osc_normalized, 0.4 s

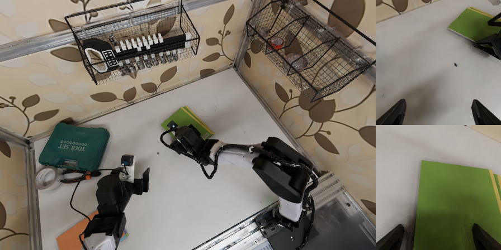R 464 -90 29, 72 10 -68, 32 -92 21, 84. L 380 128 93, 65 -43 -63, -55 -83 0, 85. Camera 170 16 766, 40 -19 -90, -43 -90 1

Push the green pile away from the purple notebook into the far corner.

[-0.002, 0.005, -0.029, -0.002, 0.004, 0.007, -0.80, 0.000, 0.000, 0.000, 0.000, 0.000, 0.000, -0.81]
